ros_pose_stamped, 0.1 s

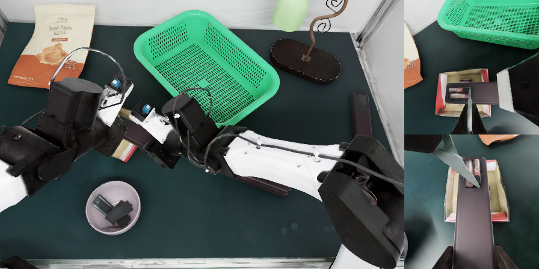R 312 87 87, 36 65 -67, 87 -49 -1, 47. L 321 159 175, 69 -19 -70, -48 -84 -25, 4. Camera -7 6 728, 47 -5 -88, -1 -100 5
right_pose: {position: {x: 0.3121, y: 0.0875, z: 0.0874}, orientation: {x: -0.789, y: -0.461, z: -0.348, w: 0.209}}
right_gripper: {position: 0.0466}
left_pose: {position: {x: 0.3208, y: 0.1588, z: 0.1745}, orientation: {x: -0.878, y: 0.283, z: -0.386, w: 0.018}}
left_gripper: {position: 0.0037}

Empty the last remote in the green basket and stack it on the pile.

right_pose: {position: {x: 0.3133, y: 0.0781, z: 0.0787}, orientation: {x: -0.800, y: -0.457, z: -0.338, w: 0.192}}
right_gripper: {position: 0.0002}
left_pose: {position: {x: 0.3097, y: 0.1641, z: 0.2212}, orientation: {x: -0.884, y: 0.265, z: -0.385, w: -0.031}}
left_gripper: {position: 0.0000}
